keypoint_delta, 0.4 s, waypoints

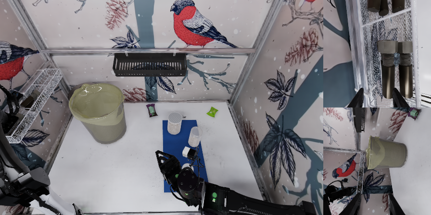R -5 595 281, -56 17 81, 19 98 -7, 41. L -600 511 368, -51 79 33, 82 57 -9, 41. Camera 894, 0 75 67, 100 0 0

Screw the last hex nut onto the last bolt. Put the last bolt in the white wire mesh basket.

R500500500499496500501504500 L500502501505504497497500499
